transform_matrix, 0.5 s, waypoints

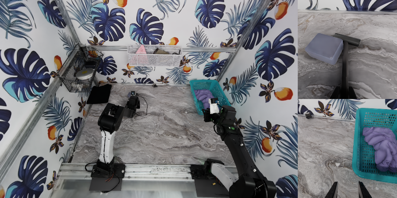R 330 -311 204, 86 12 -50, 15 -99 1, 27. L 532 190 25, 85 3 -53, 4 -100 -1, 9. Camera -125 63 881, 63 0 -78, 1 -100 1
right matrix: 0.492 0.147 0.858 0.330 0.082 -0.989 0.122 -0.311 0.866 0.011 -0.499 0.204; gripper: 0.027
left matrix: 0.528 0.036 0.849 0.532 0.013 -0.999 0.034 0.190 0.849 -0.007 -0.528 0.025; gripper: 0.009

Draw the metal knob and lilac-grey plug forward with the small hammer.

right matrix: 0.494 0.146 0.857 0.330 0.082 -0.989 0.121 -0.311 0.866 0.010 -0.501 0.204; gripper: 0.028
left matrix: 0.497 0.041 0.867 0.575 0.014 -0.999 0.039 0.136 0.868 -0.007 -0.497 0.061; gripper: 0.000
